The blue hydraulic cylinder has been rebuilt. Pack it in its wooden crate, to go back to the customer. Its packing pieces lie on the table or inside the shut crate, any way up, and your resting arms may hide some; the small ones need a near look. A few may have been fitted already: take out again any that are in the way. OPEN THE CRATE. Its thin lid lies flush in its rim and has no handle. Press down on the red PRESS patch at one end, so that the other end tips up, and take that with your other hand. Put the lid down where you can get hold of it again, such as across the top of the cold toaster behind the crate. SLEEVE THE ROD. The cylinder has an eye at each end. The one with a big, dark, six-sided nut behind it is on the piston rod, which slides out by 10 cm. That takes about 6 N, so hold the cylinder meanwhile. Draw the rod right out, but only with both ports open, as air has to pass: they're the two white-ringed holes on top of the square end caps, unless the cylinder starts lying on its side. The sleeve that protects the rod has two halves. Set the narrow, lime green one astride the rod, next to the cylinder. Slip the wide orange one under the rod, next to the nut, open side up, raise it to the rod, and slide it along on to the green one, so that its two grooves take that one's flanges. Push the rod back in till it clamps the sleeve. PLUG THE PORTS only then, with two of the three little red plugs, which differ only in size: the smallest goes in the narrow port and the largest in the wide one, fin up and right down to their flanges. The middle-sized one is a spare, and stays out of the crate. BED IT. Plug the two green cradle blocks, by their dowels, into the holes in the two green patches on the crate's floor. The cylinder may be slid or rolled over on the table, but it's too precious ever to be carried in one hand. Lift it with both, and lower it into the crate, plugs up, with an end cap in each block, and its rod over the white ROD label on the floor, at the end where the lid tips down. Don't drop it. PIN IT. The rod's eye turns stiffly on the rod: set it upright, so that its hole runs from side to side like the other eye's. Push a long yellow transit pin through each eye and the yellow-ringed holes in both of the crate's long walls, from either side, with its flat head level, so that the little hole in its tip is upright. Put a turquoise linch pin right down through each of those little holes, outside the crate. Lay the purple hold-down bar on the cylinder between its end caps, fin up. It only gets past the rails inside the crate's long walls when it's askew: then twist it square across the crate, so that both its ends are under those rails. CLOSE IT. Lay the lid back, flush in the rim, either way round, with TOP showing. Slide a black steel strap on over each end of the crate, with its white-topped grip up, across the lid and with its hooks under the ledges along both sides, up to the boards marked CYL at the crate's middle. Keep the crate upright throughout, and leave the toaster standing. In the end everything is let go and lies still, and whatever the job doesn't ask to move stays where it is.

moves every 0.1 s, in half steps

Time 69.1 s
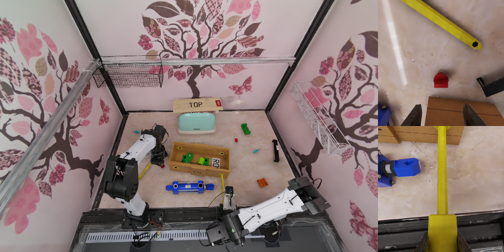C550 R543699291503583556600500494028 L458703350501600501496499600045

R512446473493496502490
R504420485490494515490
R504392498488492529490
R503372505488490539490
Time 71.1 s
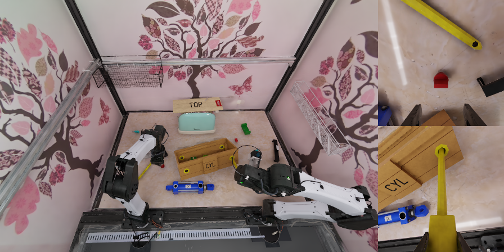C550 R559667316487586550595525482028 L458703350501600501496499600045

R544490613543530476490
R555502622543538471490
R564512626542542465490
R571528624539546462490
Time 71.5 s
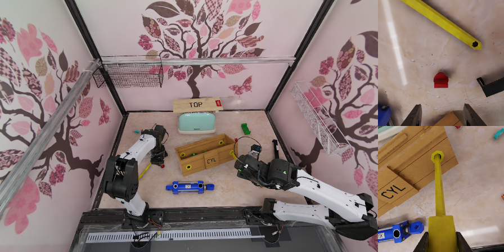C550 R562668326493583556596521480029 L458703350501600501496499600045

R577540620533548460490
R585548613530546458490
R579538592526540459490
R576550577523536460490
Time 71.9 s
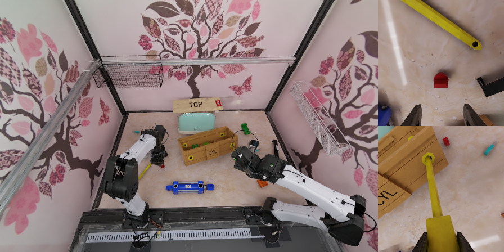C550 R565674338504579561594518471031 L458703350501600501496499600045

R574566567519534461490
R574586564516534462490
R570574553512532463490
R500500500500500500490
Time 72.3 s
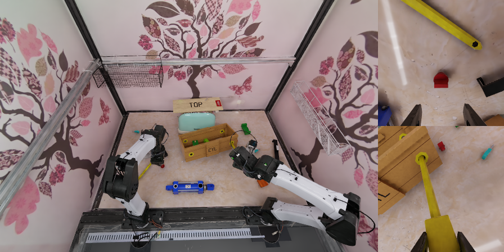C550 R567680342509577563593516467033 L458703350501600501496499600045

R500500500500500500490
R498488496
R500494500
R500494503
